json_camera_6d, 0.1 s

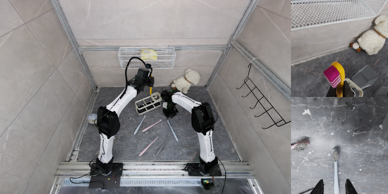R 186 163 923, 5 74 67, 96 -23 18, 31. L 40 -132 879, 40 -29 87, 91 23 -34, 7. Camera 877, -1 -65 -76
{"right": {"position": [0.186, 0.163, 0.923], "rotation": [-0.288, -0.630, 0.721, 0.957, -0.226, 0.184], "gripper": 0.031}, "left": {"position": [0.040, -0.132, 0.879], "rotation": [0.102, -0.928, -0.358, 0.911, 0.232, -0.341], "gripper": 0.007}}

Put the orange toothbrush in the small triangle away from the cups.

{"right": {"position": [0.186, 0.163, 0.923], "rotation": [-0.288, -0.630, 0.721, 0.957, -0.226, 0.184], "gripper": 0.030}, "left": {"position": [0.076, -0.154, 0.874], "rotation": [0.097, -0.866, -0.491, 0.854, 0.326, -0.406], "gripper": 0.000}}
